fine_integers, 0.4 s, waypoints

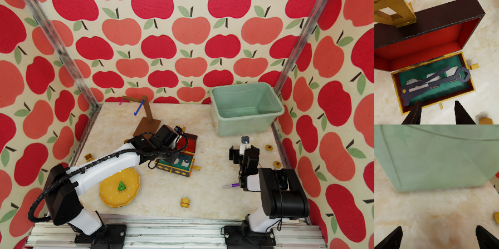R 380 -329 78, 91 -11 -40, -6 -99 13, 93. L 302 14 165, 42 -28 -86, -54 -84 0, 41. Camera -87 -64 885, 61 2 -79, 1 -100 -1
38049,-32872,7813,25148,378,16307,9320,30220,1408,16549,27756,-8213,7532,4095

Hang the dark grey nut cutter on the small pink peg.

38062,-32870,7839,25143,377,16320,9320,28124,2429,14005,28006,-8915,6164,4038
